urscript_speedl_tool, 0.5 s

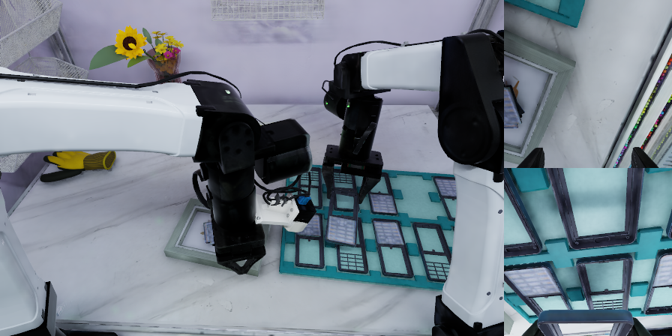R 176 477 431, -8 95 -29, 96 0 -27, 54. L -31 438 280, 1 100 -2, 19 -2 -98, 60. Camera 558, -2 68 73, 100 2 0

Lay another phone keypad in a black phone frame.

speedl(in_tool([0.078, 0.089, -0.019, 0.00, 0.00, -0.06]), a=5) # right
rq_move(148) # right
speedl(in_tool([-0.003, -0.027, 0.009, 0.01, -0.01, -0.38]), a=5) # left
rq_move(94) # left
